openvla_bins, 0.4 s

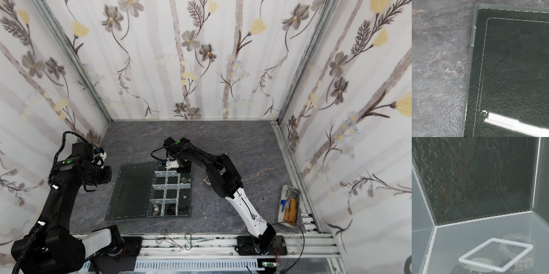R -103 175 969, 5 52 85, 7 -85 52, 26. L -438 182 793, -5 36 93, 99 -13 10, 20. Camera 887, 0 -64 -77

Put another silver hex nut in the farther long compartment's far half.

128 128 128 128 128 128 0 128 128 128 128 128 128 54
